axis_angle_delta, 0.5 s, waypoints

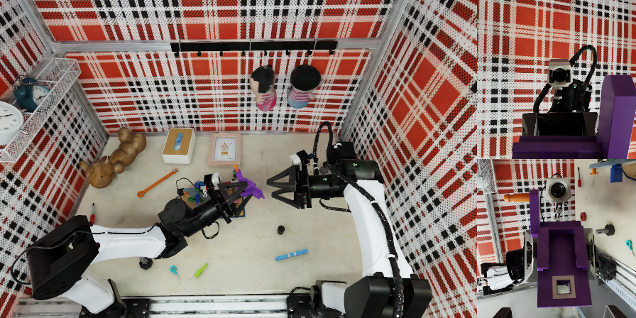R 226 -159 325, 14 94 -30, -5 -29 -95, 58. L 240 -86 298, 43 -87 24, 3 28 96, 40. Camera -133 -64 879, 64 0 -77, -1 -100 -1

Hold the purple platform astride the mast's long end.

right position: -0.1 0.0 0.1; rotation: 0.41 -0.85 0.35 0.3; gripper: 5.8
left position: 0.0 0.1 0.5; rotation: -0.98 -0.18 -0.02 1.2; gripper: 0.0
